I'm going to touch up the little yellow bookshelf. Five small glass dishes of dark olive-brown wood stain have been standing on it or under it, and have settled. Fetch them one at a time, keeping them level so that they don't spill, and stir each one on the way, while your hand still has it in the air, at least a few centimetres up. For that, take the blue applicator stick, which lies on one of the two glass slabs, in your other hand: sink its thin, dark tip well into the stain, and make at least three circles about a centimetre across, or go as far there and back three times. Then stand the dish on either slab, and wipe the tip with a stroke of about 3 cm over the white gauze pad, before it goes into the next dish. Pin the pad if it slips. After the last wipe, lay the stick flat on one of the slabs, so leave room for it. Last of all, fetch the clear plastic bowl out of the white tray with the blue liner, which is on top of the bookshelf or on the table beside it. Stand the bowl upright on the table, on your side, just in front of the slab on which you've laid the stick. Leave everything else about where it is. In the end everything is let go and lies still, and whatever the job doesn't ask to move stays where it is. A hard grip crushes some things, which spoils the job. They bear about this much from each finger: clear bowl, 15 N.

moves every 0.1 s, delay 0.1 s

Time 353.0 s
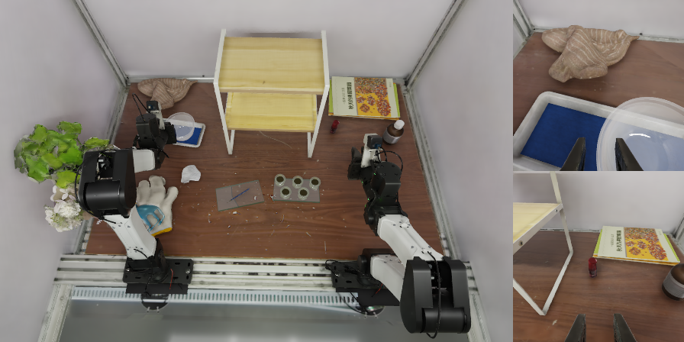C562 R566701372493530595600498508024 L410720414494551586600500507027

L501500507
L501501506
L501501506
L501501506
L501502504
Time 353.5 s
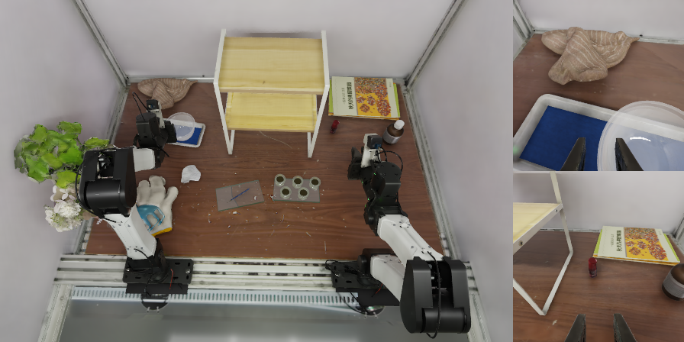C562 R566701372493530595600498508024 L410720415494551586600500507027

L501502501
L501503500
L501502500
hold
hold
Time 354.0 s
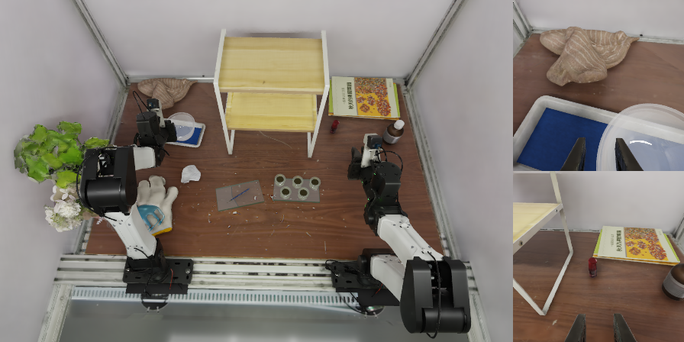C562 R566701372493530595600498508024 L410720416494551586600500507027

hold
L500500500500500500480
L500499500501500500480
L500499500501500500489
hold
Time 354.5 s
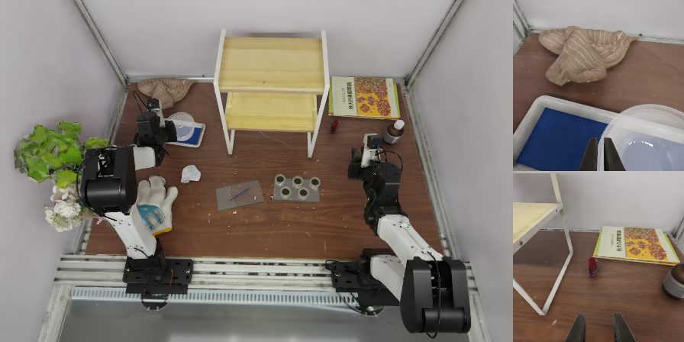C562 R566701372493530595600498508024 L411720416495551586600500506006

hold
hold
hold
hold
hold
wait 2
